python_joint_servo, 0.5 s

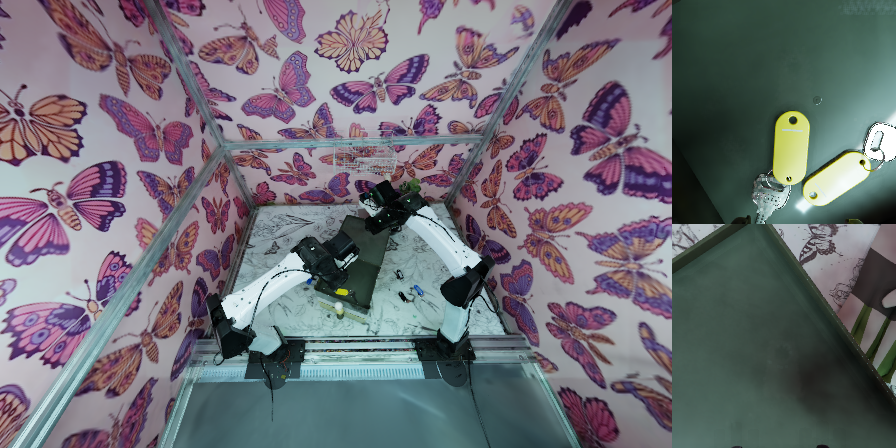R joints 34 109 121 -73 1 0, 377 -55 259, 39 27 -88, 56 -83 0, 32. L joints -52 83 86 -79 -2 -3, 182 81 219, 18 -19 -97, -74 -67 0, 38. Camera -113 69 877, 63 1 -77, -1 -100 -3
right.servo_j([0.599, 1.904, 2.114, -1.281, 0.015, -0.002])
right.gripper.move(0.032)
left.servo_j([-0.906, 1.442, 1.509, -1.380, -0.027, -0.056])
left.gripper.move(0.038)

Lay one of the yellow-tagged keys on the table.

right.servo_j([0.598, 1.904, 2.118, -1.291, 0.015, -0.003])
right.gripper.move(0.031)
left.servo_j([-0.887, 1.467, 1.509, -1.367, -0.009, 0.028])
left.gripper.move(0.037)
